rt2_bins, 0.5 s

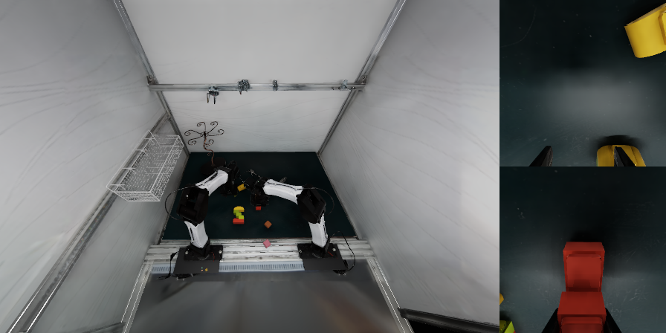R 250 0 47, 2 2 -100, 0 -100 -2, 31. L 310 179 71, 1 -1 -100, 1 -100 1, 53. Camera -133 65 886, 64 -1 -77, -2 -100 0

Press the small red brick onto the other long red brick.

0 127 126 118 124 131 128 255 128 128 128 128 128 128 108
